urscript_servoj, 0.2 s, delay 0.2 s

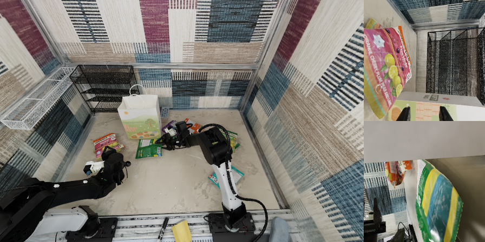R joints 26 131 78 13 -56 54, 404 44 45, 2 93 -36, -2 -36 -93, 42. L joints -33 75 16 38 -63 -103, 309 285 143, 84 52 -18, 20 0 98, 29. Camera -109 -69 807, 68 -3 -73, -4 -100 1
servoj([0.4567, 2.2877, 1.3535, 0.2298, -0.9773, 0.9507]) # right
rq_move(140) # right
servoj([-0.5684, 1.3035, 0.2779, 0.6697, -1.1013, -1.7941]) # left
rq_move(174) # left

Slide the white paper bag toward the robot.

servoj([0.4583, 2.2919, 1.3776, 0.2233, -0.9624, 0.9511]) # right
rq_move(146) # right
rq_move(171) # left
